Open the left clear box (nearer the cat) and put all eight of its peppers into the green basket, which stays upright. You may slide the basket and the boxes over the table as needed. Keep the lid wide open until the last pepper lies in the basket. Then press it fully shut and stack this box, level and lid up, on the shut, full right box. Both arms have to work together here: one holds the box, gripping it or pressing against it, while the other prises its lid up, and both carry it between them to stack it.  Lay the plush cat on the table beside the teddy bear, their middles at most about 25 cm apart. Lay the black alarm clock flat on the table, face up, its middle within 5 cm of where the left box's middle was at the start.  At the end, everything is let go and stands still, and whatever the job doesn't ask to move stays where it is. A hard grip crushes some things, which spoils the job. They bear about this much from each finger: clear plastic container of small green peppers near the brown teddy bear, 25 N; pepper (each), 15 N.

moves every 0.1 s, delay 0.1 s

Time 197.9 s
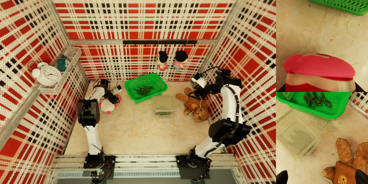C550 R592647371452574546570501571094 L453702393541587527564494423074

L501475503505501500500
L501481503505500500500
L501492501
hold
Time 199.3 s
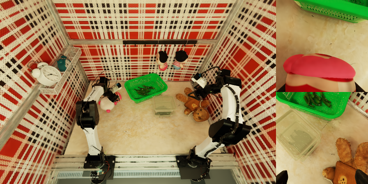C550 R592647371452575546570501571094 L453695394541585532564499423074

L503499495
L506496490500501499500
L516491474500502499500
L526482461502503498500
L538473447505505498500
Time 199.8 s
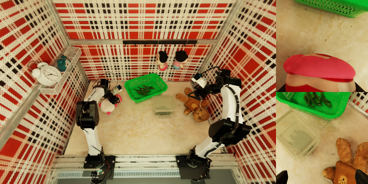C550 R592647371452575546570501571094 L455698388542587528563495423074

L544470441508506497500
L548475438508506497500
L548482439507506497500
L551487443507506497500
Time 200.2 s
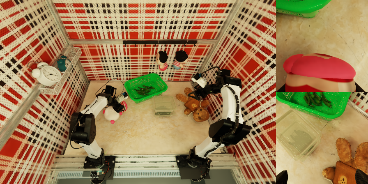C550 R592647371452575546570501571094 L470692366546585527556496417074

L552489445507506496500
L557490449506506496500
L561489454506507495500
L568489463506506494500
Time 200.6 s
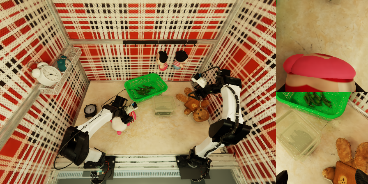C550 R592647371452575546570501571094 L489691344551583523544498410074

L572491469506505494500
L577491477506503493500
L581493484505501493500
L586490496504498493500
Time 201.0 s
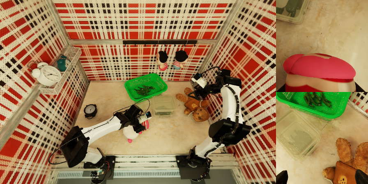C550 R592647371452575546570501571094 L512692328556581517532498405074

L591483505505496491500
L593481513505494490500
L591483516505493490500
L587486520504492492500
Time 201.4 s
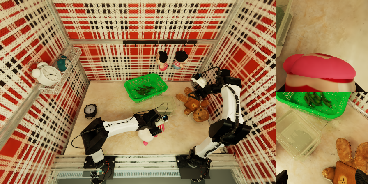C550 R592647371452575546570501571094 L540693325560579517530498405074

L584488522503491493500
L578489525503490493500
L570493524502490495500
L559498522501491497500
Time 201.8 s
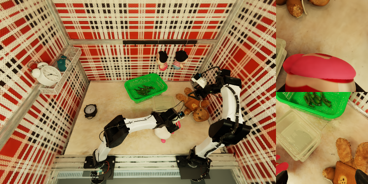C550 R592647371452575546570501571094 L568691331564573522535498406074

L552502520501492499500
L543506517501493500500
L538509514501494500500
L532517511501495500500
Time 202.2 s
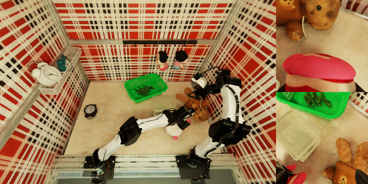C550 R592647371452575546570501571094 L587692337566570527540497409074

L529523510501496500500
L521530508501497501500
L515533507
L506529504501498502500
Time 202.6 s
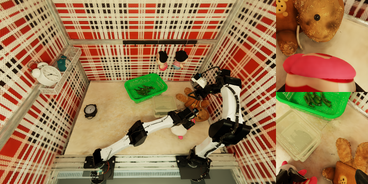C550 R592647371452575546570501571094 L597699340567569528543496410074

L502527503501498503500
L500527502501498503500
L499528502501499503500
L499528501501499504522
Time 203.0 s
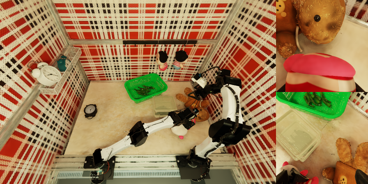C550 R592647371452575546570501571094 L598700341568568529543495410074

L498528501501499504522
L499525501500499504514
L500515502
L497502500
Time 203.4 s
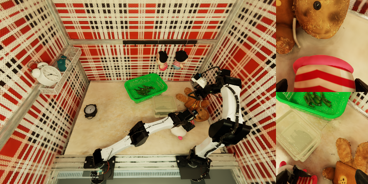C550 R592647371452575546570501571094 L598705341566570528543496410094

L492492498
L482480493
L474466489
L472451488503499499500
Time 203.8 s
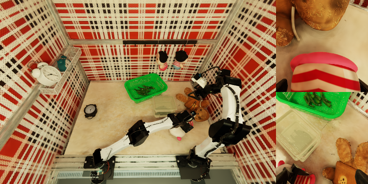C550 R592647371452575546570501571094 L593707339563573527543496410094

L476437490504499496500
L485436493505499494500
L489444495504499494500
L493464498503499496500
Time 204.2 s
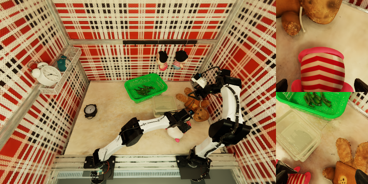C550 R592647371452575546570501571094 L585694335563572527543496410094

L495482499
L497491499
L497491500
L498491500
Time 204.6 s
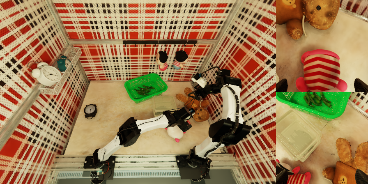C550 R592647371452575546570501571094 L585690335565571528543496410094

L498490500
L498489500
L499489500
L499490500
